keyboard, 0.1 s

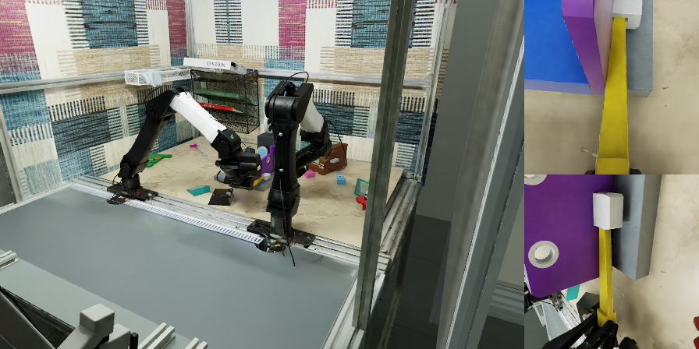R 54 484 1222, -70 59 40, 52 81 -29, 22. L -50 532 1203, 30 70 64, 90 1 -43, 17. Camera 576, 0 37 93, 100 0 0

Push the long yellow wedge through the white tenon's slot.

L> d2 w5 x15
